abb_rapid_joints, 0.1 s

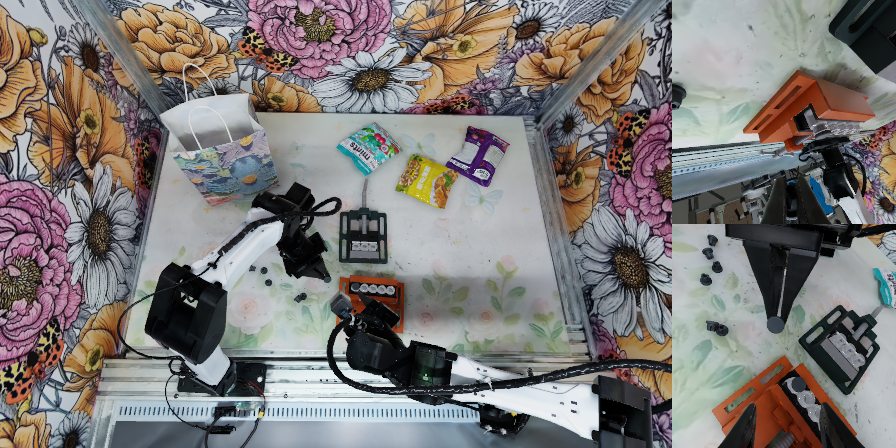R joints 78 76 45 -18 33 10, 163 5 142, 66 41 -63, 70 -65 31, 41. L joints -24 106 76 -67 40 -51, 236 77 101, -36 -53 -76, 54 -79 29, 9. Camera 58 51 912, 35 0 -94, 4 -100 1
T_ROB_R: MoveAbsJ [77.9,76.2,45.3,-18.1,33.4,9.8], vmax, fine, tool0;
T_ROB_R: g_MoveTo 41.4;
T_ROB_L: MoveAbsJ [-24.0,106.3,75.8,-67.3,39.6,-50.7], vmax, fine, tool0;
T_ROB_L: g_MoveTo 8.6;

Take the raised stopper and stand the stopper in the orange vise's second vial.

T_ROB_R: MoveAbsJ [77.4,80.9,44.6,-7.3,38.7,7.9], vmax, fine, tool0;
T_ROB_R: g_MoveTo 41.7;
T_ROB_L: MoveAbsJ [-25.5,104.4,74.9,-64.9,45.7,-54.6], vmax, fine, tool0;
T_ROB_L: g_MoveTo 5.4;
